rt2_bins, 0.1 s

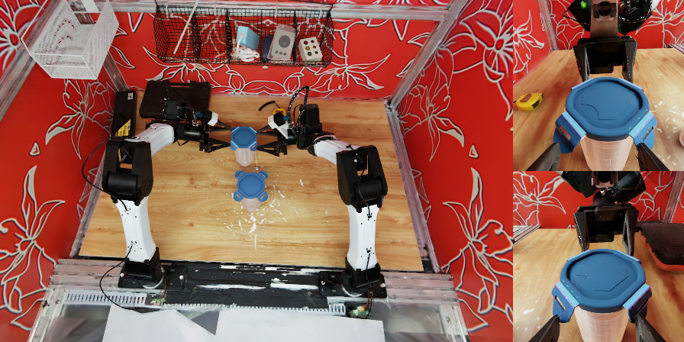R 435 -10 130, -5 99 -16, 100 5 -2, 64. L 442 106 136, 5 -98 -20, -100 -5 -4, 63. Camera -112 -10 908, 48 1 -88, 4 -100 1

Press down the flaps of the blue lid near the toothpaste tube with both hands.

0 128 128 128 129 127 128 84 127 128 128 128 129 128 85
